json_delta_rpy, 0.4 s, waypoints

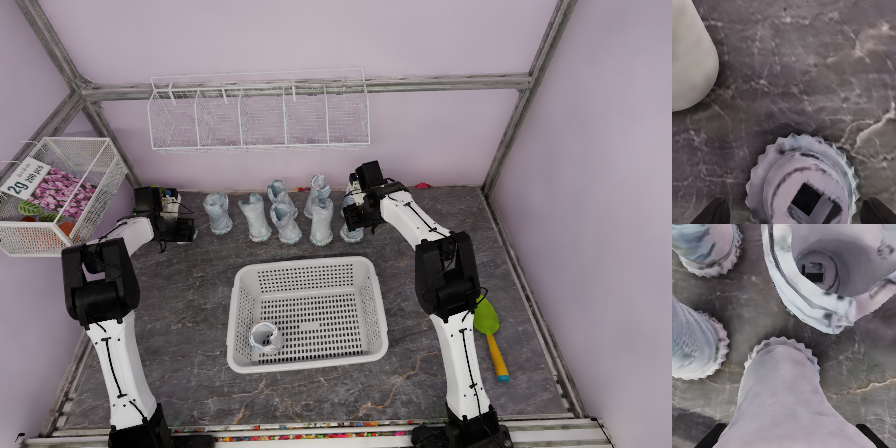R 545 -130 96, 46 20 -87, 31 -95 -5, 61. L 572 403 38, 59 2 -81, -1 -100 -4, 67. Camera -116 -50 876, 64 -1 -77, -3 -100 -1

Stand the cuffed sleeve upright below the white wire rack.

{"right": {"position": {"x": 0.0, "y": 0.2, "z": -5.0}, "rotation": {"roll": 0.0, "pitch": 0.7, "yaw": 0.0}, "grip": 0.94}, "left": {"position": {"x": 7.3, "y": -4.0, "z": -5.4}, "rotation": {"roll": 0.0, "pitch": -0.3, "yaw": -0.5}, "grip": 0.75}}
